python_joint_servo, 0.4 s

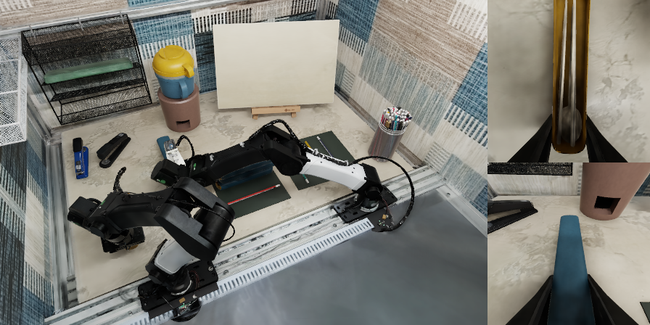R joints 66 156 126 -19 55 42, 383 197 19, 90 -1 -44, 0 -100 2, 47. L joints 44 58 27 -44 18 45, 166 391 32, 37 -6 -93, -7 -100 3, 40. Camera -382 294 851, 61 -28 -74, -42 -91 0
right.servo_j([1.150, 2.716, 2.202, -0.330, 0.967, 0.727])
right.gripper.move(0.047)
left.servo_j([0.772, 1.021, 0.467, -0.763, 0.317, 0.789])
left.gripper.move(0.040)

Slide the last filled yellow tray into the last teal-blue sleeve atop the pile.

right.servo_j([1.148, 2.490, 2.103, -0.254, 0.947, 0.697])
right.gripper.move(0.001)
left.servo_j([0.776, 1.024, 0.691, -1.005, 0.347, 0.935])
left.gripper.move(0.000)
